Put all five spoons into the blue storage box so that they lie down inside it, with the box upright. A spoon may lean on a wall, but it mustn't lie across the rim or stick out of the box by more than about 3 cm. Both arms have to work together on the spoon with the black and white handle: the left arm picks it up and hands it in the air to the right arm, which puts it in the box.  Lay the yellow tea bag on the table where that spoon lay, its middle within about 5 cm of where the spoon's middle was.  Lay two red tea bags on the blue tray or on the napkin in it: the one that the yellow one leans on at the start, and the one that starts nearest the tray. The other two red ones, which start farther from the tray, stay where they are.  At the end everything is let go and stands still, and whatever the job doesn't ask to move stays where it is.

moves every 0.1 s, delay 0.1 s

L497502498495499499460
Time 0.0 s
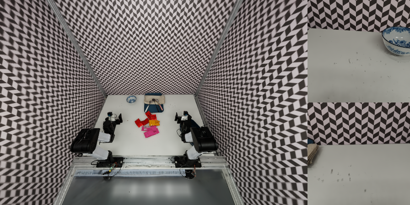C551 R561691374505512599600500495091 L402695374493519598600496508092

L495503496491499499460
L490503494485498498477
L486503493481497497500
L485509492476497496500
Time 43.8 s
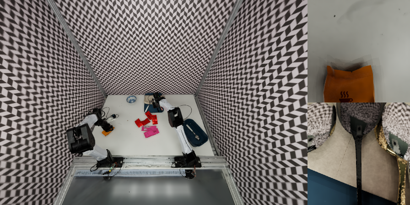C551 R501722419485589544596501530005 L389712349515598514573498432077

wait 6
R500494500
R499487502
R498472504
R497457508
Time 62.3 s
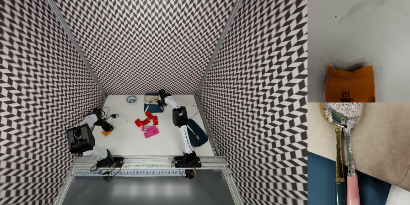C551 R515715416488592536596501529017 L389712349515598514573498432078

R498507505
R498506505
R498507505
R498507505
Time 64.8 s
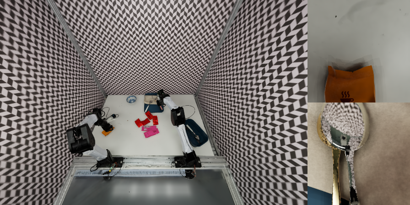C551 R513720423487591540596501529026 L389712349515598514573498432078

R502519488495500499500
R502519488495500499500
R500500500500500500500
R500500500
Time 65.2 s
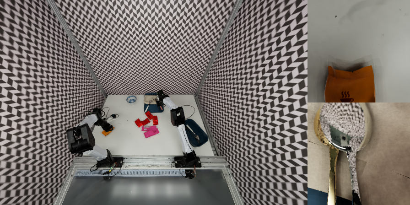C551 R512721423487590541596501529026 L389712349515598514573498432078

hold
R501502499
R501503498
R501503498
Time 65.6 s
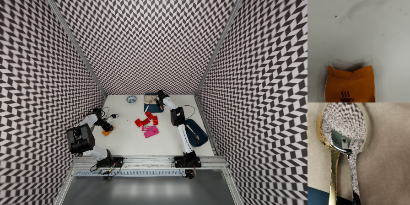C551 R511720423487590542596501529026 L389712349515598514573498432078

R502502495
R503500493
R503500492
R505499490
R506495490
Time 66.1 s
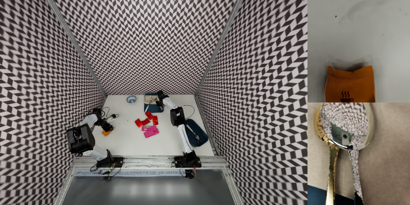C551 R511722422487590541596501530026 L389712349515598514573498432078

R506494489
R507496488
R507498487
R507499487
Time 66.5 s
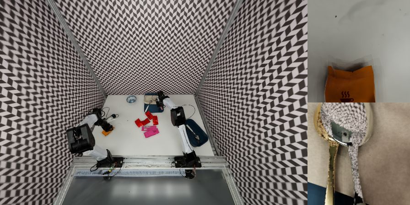C551 R512722422486589543596501529026 L389712349515598514573498432078

R507501487
R507504487
R507505487497500499500
R507508486496500499500
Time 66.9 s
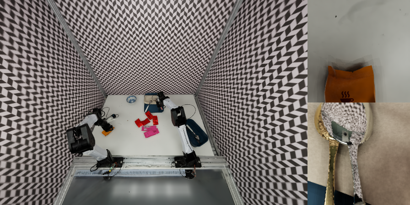C551 R512722422485588545596501529026 L389712349515598514573498432078

R500500500500500500500
hold
hold
R501502498
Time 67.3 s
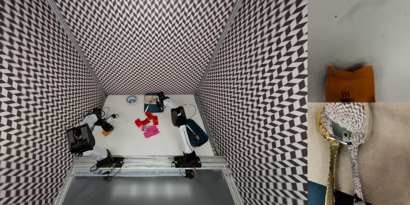C551 R512722422485588546596501529026 L389712349515598514573498432078

R501503498
R501502498
R501502499
hold
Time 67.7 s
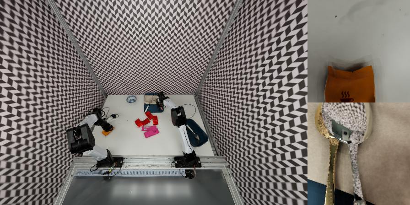C551 R512722421486588545596501529026 L389712349515598514573498432078

hold
R500501499500500500474
R500501499500500500474
R500501499500500500489
R501501499500500500490
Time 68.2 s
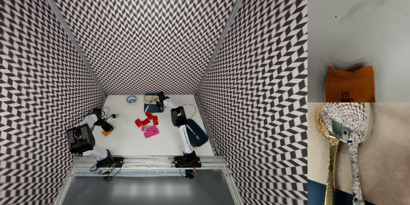C551 R512722421486588545596501529011 L389712349515598514573498432078

R500501499500500500490
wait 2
R500494501
R500487502
R499472505
R498460508
R504449491
R512447469
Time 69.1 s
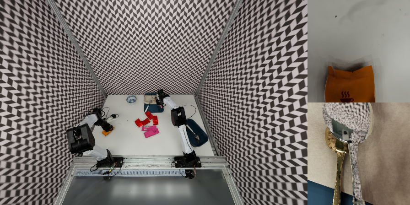C551 R511713424485587547596501529011 L389712349515598514573498432078

R523451447496499498490
R528437443
R520439466505499502490
R520449474506498502490
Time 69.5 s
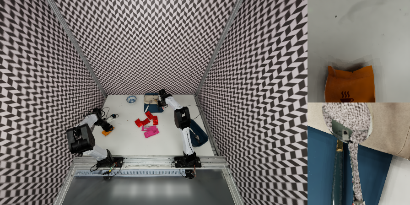C551 R516705408487591540596501529011 L389712349515598514573498432078

R521468475504496502490
R529483465500496500490
R525482473501497501490
R522475476505496502490
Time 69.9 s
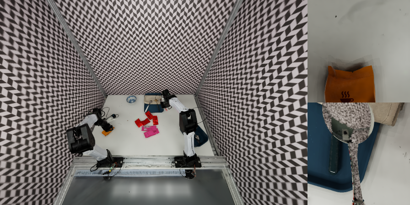C551 R523699399488591539595500530011 L389712349515598514573498432078

R521472475506495503490
R525476467505494503490
R521477476505495503490
R521478477505495503490
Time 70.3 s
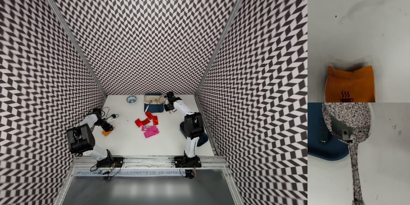C551 R530696389488592538595500532011 L389712349515598514573498432078

R520480475504494503490
R524483466503493502490
R520482472503494502490
R520482471503494502490
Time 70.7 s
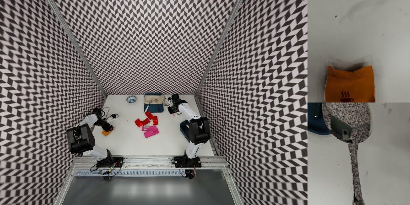C551 R538694381486592538594500534011 L389712349515598514573498432078

R520485469503494502490
R524488461501494502490
R520488468501494502490
R518487468501493502490
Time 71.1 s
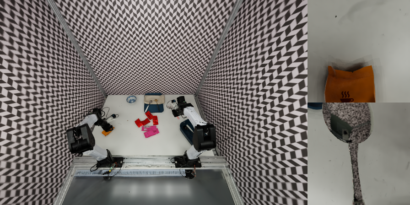C551 R546692372486591538593500536011 L389712349515598514573498432078

R519489466501493502490
R523492458500493502490
R518491464500493502490
R516490465501493502490
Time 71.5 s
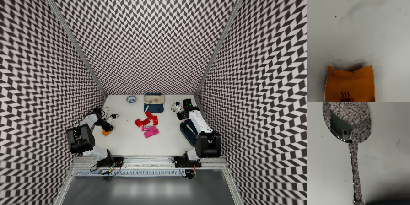C551 R554690363485592537593500538011 L389712349515598514573498432078

R516492463500492502490
R520494457499492502490
R515494464499493502490
R513494464500492503490
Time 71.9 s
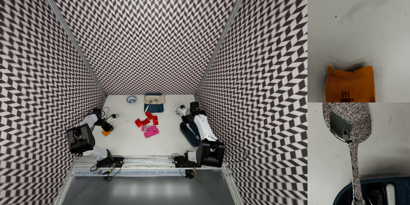C551 R562689354485592537592499540011 L389712349515598514573498432078

R513495461499491503490
R517495456499491503490
R511495463500492503490
R507503464500491503490
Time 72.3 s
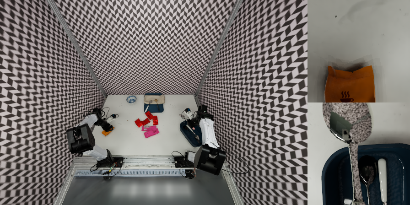C551 R571687344485592535591499541011 L389712349515598514573498432078

R507512463499490504490
R510517461500491504490
R506512470501492503490
R496518482502491503490
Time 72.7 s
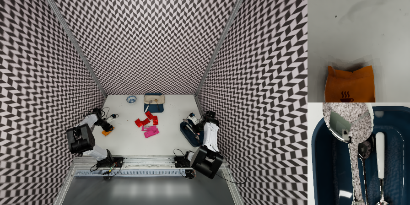C551 R578692334484593532590501543011 L389712349515598514573498432078

R491527491503492503490
R492536493504494503490
R495529497505496502490
R497523502506497502490
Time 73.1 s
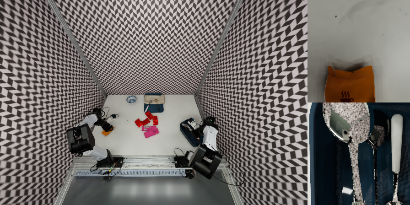C551 R577702329481594529588503548011 L389712349515598514573498432078

R498519506506498501490
R497519504505498502490
R496517503505498503490
R496513503505498503490
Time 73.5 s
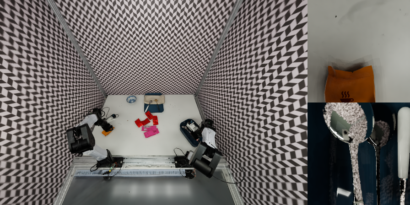C551 R577709329482594530587502549011 L389712349515598514573498432078

R495510503504498503490
R495508502504499503490
R495508501504499503490
R494508499503499503490
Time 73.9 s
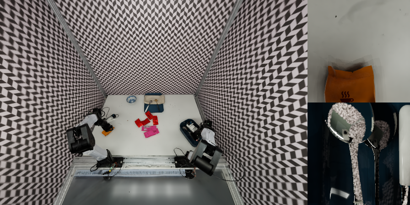C551 R578713330482593531587500549011 L389712349515598514573498432078

R493509499503499504490
R493506499502499504490
R493503499502499504490
R494501499502499503490
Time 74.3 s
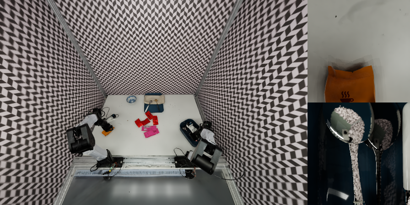C551 R578716330482593532587500549011 L389712349515598514573498432078

R493500498502499503490
R493500498502499504490
R494500497502499504490
R494500497502499504490
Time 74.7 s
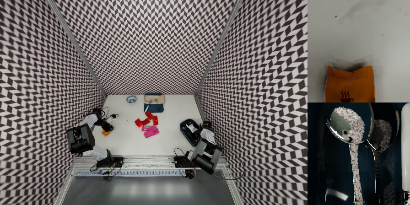C551 R578716331482593532587500549011 L389712349515598514573498432078

R493500497502499504490
R493500497501499504490
R493500497501499504490
R493500497501499504490
R493500497501499504490
R493500497501499504490
R493500497501499504490
R494500498501499503490
R495500498
R496499499
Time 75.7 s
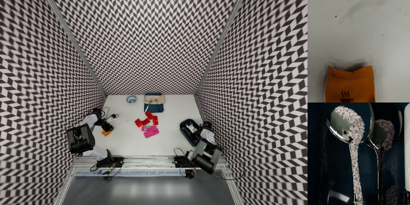C551 R577716330480592533587501549011 L389712349515598514573498432078

R497499499
R497499499
R497498499
R498498499
R498498499
R498498499
R498498499
R498498499
R498498499
R498498499501500500524
R499499500501500500524
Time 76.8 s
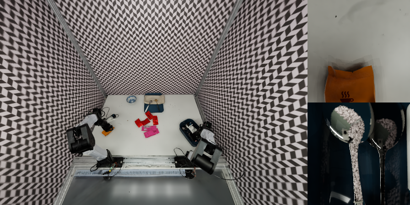C551 R576716330479592533587502550013 L389712349515598514573498432078

R499499500500500500519
hold
hold
hold
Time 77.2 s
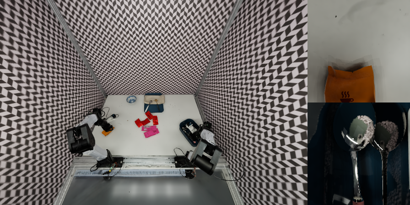C551 R576716330478592534587502550033 L389712349515598514573498432078

R502488500
R502475500
R501453503
R500437507
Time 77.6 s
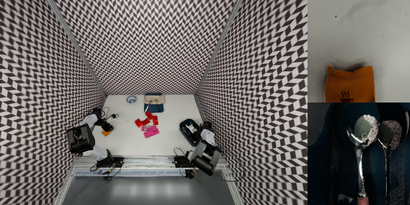C551 R575712330478592533586503550033 L389712349515598514573498432078

R487440516500503499500
R474451523497505501500
R466475526495508502500
R472490528495512501500
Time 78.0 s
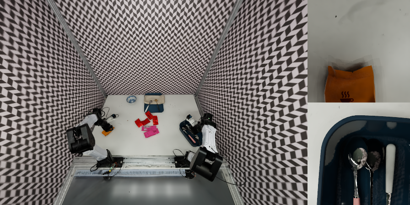C551 R570694337478590537585499553033 L389712349515598514573498432078

R478501531495515499500
R482502537498515498500
R484498545501515496500
R484496549504515496500
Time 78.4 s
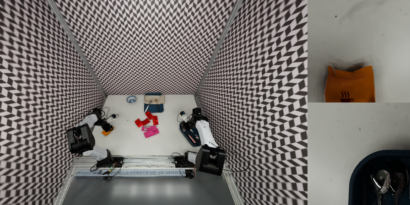C551 R558695343476593529587507549033 L389712349515598514573498432078

R492495539505513496500
R491496539505513496500
R488496541505512496500
R480496548505511496500
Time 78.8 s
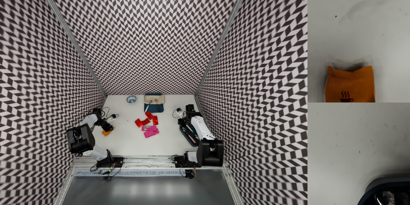C551 R552696352480593530591506542033 L389712349515598514573498432078

R488495539506510497500
R488495539506510497500
R486495541506511497500
R478496549506510497500
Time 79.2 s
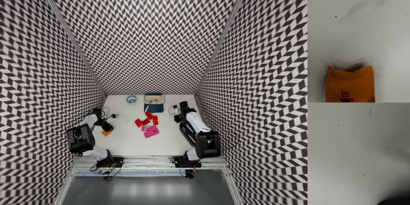C551 R546697360482594530593506537033 L389712349515598514573498432078

R485497540506509497500
R486496539506510497500
R484496540506510497500
R476496547506510497500
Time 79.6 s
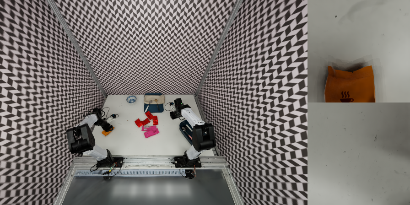C551 R539697369484594531594505533033 L389712349515598514573498432078

R483498537505508497500
R484498537505509497500
R483498539505510497500
R476498546505510497500
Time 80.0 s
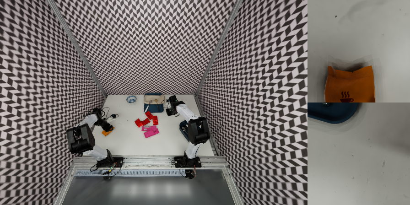C551 R532698378486593533596504529033 L389712349515598514573498432078

R482500534504508498500
R484502531503509497500
R484502532502510497500
R477501542503510497500
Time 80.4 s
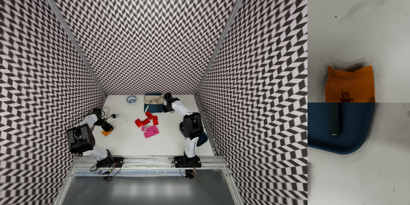C551 R524698388487593534597504524033 L389712349515598514573498432078

R482502532503508497500
R484507528502508497500
R484508529502509496500
R480508537503509496500
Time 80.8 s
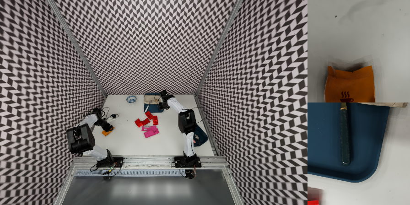C551 R517699397489593535598505520033 L389712349515598514573498432078

R484509529503508496500
R490515520502506496500
R496517515501506496500
R497517518503505497500
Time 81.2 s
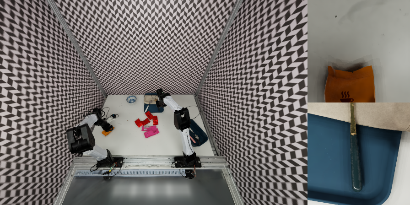C551 R511702404490593535599504516033 L389712349515598514573498432078

R496516518503505497500
R496514517504504497500
R496510518505504497500
R496508517505504497500
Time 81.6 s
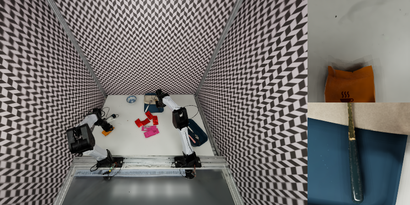C551 R510708406492594533599504514033 L389712349515598514573498432078

R495508517505504497500
R495508517505504497500
R496509515505503497500
R498508513504503497500
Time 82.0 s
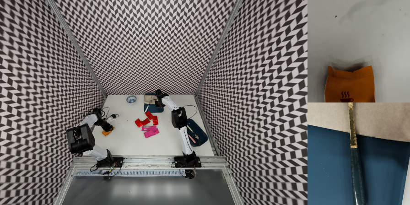C551 R509709408492594534599504514033 L389712349515598514573498432078

R499505512505503497500
R499504512505503497500
R499503512505503497500
R499503511505503497500
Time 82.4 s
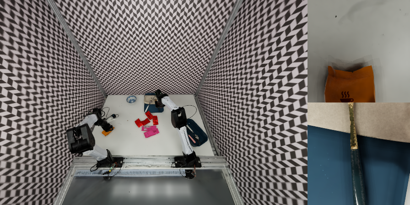C551 R509710408492594533599504514033 L389712349515598514573498432078

R499503512505503497500
R499503511505503497500
R499503511505503497500
R499503511505503497500
R498503511505503497500
R498503511505503497500
R498502510504503498500
R499501510504502499500
R500500510504502499500
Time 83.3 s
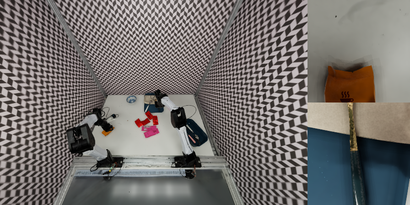C551 R509711409493594534599502513033 L389712349515598514573498432078

R500501509504502499500
R500501509504502499500
R500501509504502499500
R501501508503502498500
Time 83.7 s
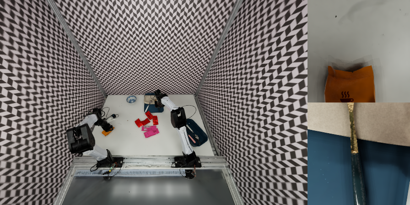C551 R509710409493593535599503513033 L389712349515598514573498432078

R501502507503502498500
R501502507503502498500
R501502507503502498500
R501502507503502498500
R501502507503502498500
R500502506502502499500
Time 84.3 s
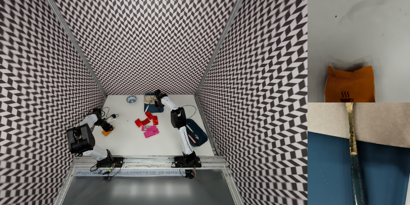C551 R509710410494593536599502512033 L389712349515598514573498432078

R499501505
R499500503
R499498502
R499498502
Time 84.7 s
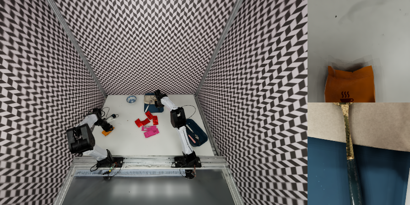C551 R509711411495593537599501511033 L389712349515598514573498432078

R499498502
R498500503501499500500
R498503504501497500500
R497505505501497500500
R497507505501496500500
R497507505501495500500
R497506505501495500500
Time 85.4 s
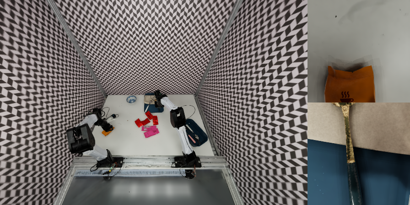C551 R509713411495593537599500512033 L389712349515598514573498432078

R497506505501494501500
R497508505500494501500
R497508504500494501500
R498509504500495501500
